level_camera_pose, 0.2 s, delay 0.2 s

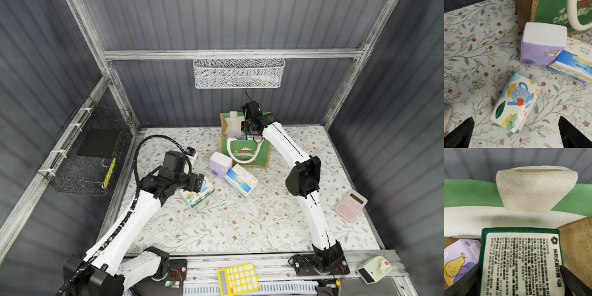R 157 708 699, 12 75 65, 99 -8 -9, 79. L -128 679 413, 23 76 61, 93 1 -36, 90. Camera 881, -1 77 63, 100 1 0
R539677425512575565599492491079 L468670353523576561593501464090

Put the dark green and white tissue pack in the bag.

R539680425515575564599489490043
